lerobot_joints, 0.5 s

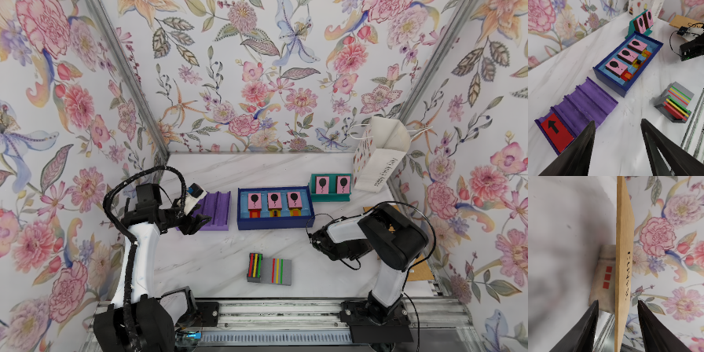R joints 35 106 40 -64 65 46, 214 -338 74, 29 -90 -33, 5 -33 94, 52. L joints 17 63 53 -53 44 53, 264 260 211, 52 -58 -63, -74 -67 0, 62. Camera -135 57 881, 64 0 -77, -1 -100 0
{"right_j1.pos": 35.4, "right_j2.pos": 105.5, "right_j3.pos": 40.3, "right_j4.pos": -64.1, "right_j5.pos": 64.9, "right_j6.pos": 45.8, "right_grip.pos": 55, "left_j1.pos": 16.5, "left_j2.pos": 63.3, "left_j3.pos": 53.1, "left_j4.pos": -52.5, "left_j5.pos": 44.3, "left_j6.pos": 53.1, "left_grip.pos": 66}

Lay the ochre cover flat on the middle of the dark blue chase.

{"right_j1.pos": 28.8, "right_j2.pos": 102.3, "right_j3.pos": 35.5, "right_j4.pos": -49.5, "right_j5.pos": 69.4, "right_j6.pos": 32.5, "right_grip.pos": 55, "left_j1.pos": 16.5, "left_j2.pos": 63.3, "left_j3.pos": 53.1, "left_j4.pos": -52.5, "left_j5.pos": 44.3, "left_j6.pos": 53.1, "left_grip.pos": 66}
